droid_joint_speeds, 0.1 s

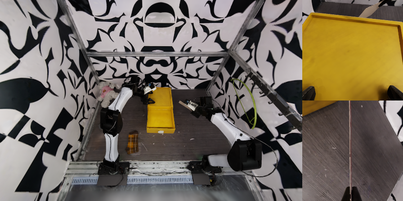R joints 6 77 58 -29 -3 -51, 371 -262 173, 64 12 -76, 66 -58 48, 1. L joints -16 119 114 -53 49 52, 437 48 235, 12 -82 -57, -99 -13 -1, 90. Camera -127 76 894, 63 -2 -78, -1 -100 2

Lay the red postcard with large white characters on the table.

[-0.39, 0.79, -0.09, 0.73, -0.46, -1.30, 1.00, 0.00, 0.01, 0.02, -0.01, 0.00, 0.00, 0.00]
